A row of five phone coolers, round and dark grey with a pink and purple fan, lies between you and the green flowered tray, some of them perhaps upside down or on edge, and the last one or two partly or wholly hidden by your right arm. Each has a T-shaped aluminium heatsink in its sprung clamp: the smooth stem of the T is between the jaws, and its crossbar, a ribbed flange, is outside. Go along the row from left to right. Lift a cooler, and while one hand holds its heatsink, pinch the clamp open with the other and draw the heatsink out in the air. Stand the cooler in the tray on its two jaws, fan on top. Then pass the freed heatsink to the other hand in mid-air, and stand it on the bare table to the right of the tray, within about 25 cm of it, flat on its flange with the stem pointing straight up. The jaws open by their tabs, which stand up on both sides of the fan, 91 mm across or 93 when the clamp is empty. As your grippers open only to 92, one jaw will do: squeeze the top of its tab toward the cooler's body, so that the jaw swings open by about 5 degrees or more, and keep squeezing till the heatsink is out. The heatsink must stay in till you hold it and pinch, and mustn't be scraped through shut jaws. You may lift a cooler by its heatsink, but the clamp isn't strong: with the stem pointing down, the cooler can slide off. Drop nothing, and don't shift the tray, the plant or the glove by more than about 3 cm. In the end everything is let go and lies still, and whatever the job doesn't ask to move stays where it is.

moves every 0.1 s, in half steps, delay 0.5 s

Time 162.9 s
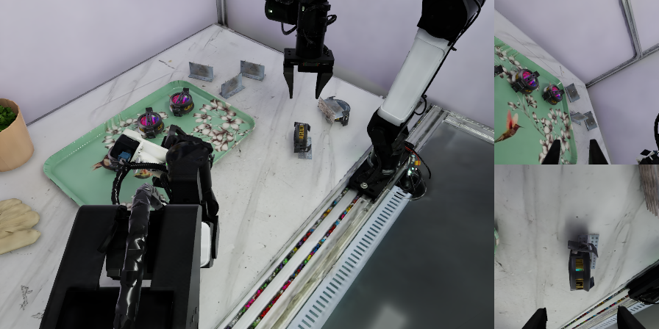C549 R535636417501598478600497493054 L468621373465509593552419527018

R492502472497500508500
R492496475497500508500
R493492477497500508500
R494488478497498508500
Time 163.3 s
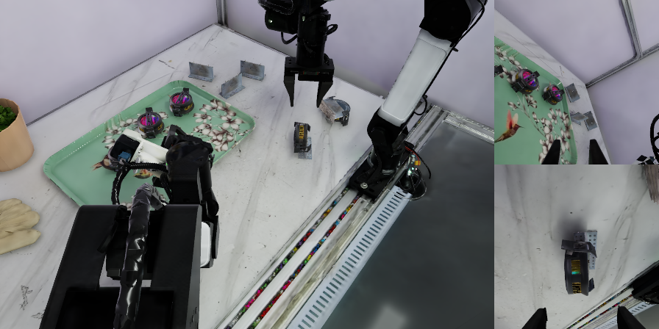C549 R536640414502597477599496489054 L468621373465509593552419527018

R494486478497498508500
R497486479497496508500
R497484479497496508500
R497486481495498507500
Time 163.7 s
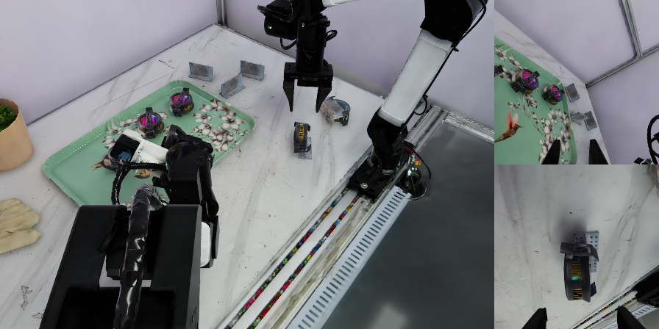C549 R535642413501597477599496488054 L468621373465509593552419527018

R501492486
R502498490
R503500495
R503500497
